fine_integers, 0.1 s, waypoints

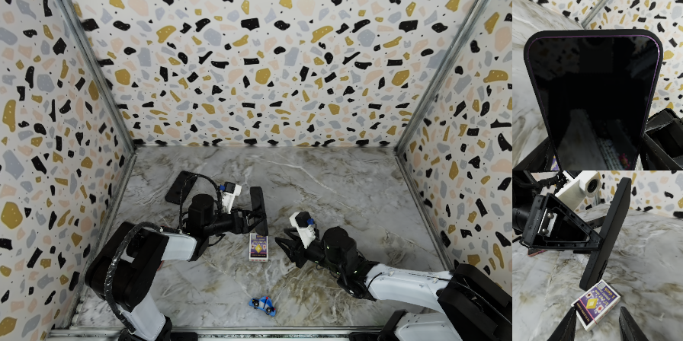R 256 -30 140, 59 75 -31, 75 -65 -15, 39. L 326 50 140, 37 -90 -21, -56 -40 73, 74. Camera -138 62 889, 65 -1 -76, 0 -100 1
25574,-2974,13985,-20030,-7845,-13450,3936,32620,4956,14026,18327,-3124,7963,7370

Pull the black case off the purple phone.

24700,-4494,18810,-17940,-7325,-17310,4020,33663,5194,17289,17744,-694,8095,6338
